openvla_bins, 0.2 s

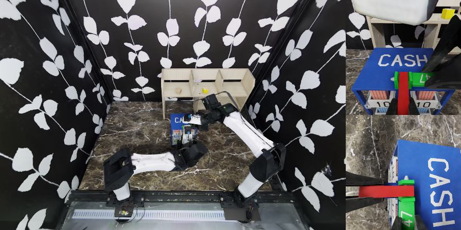R 107 63 798, -58 36 73, -2 -90 43, 17. L 68 101 781, -4 -62 78, 100 -3 3, 12. Camera 883, 1 -64 -77

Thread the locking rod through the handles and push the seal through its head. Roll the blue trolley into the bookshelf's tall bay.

129 128 128 127 128 127 106 128 128 128 128 128 128 0
